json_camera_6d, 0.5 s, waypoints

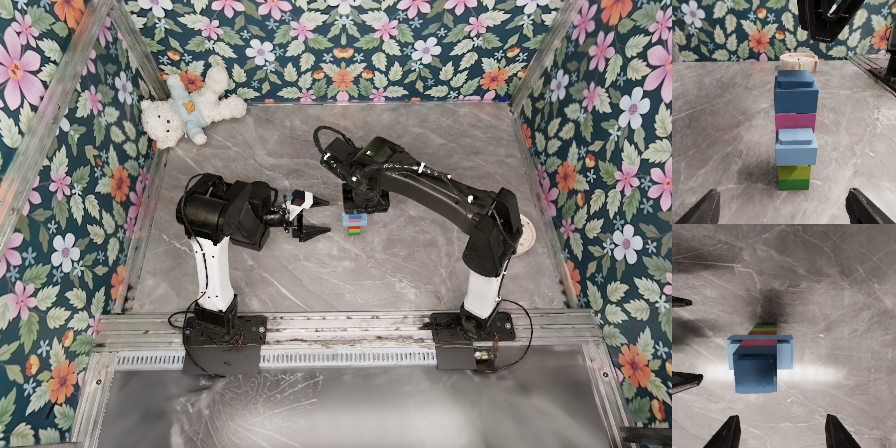R 68 -40 919, 3 27 96, 100 -7 -2, 51. L -28 -20 1007, 99 0 10, 4 90 -43, 76. Camera 959, 0 -46 -89
{"right": {"position": [0.068, -0.040, 0.919], "rotation": [-0.061, -0.960, 0.273, 0.998, -0.068, -0.016], "gripper": 0.051}, "left": {"position": [-0.028, -0.020, 1.007], "rotation": [0.092, -0.433, -0.897, 0.045, 0.901, -0.431], "gripper": 0.076}}

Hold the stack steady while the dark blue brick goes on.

{"right": {"position": [0.072, -0.045, 0.902], "rotation": [-0.047, -0.968, 0.247, 0.999, -0.046, 0.009], "gripper": 0.051}, "left": {"position": [-0.031, -0.007, 1.014], "rotation": [0.108, -0.478, -0.872, 0.030, 0.878, -0.478], "gripper": 0.077}}
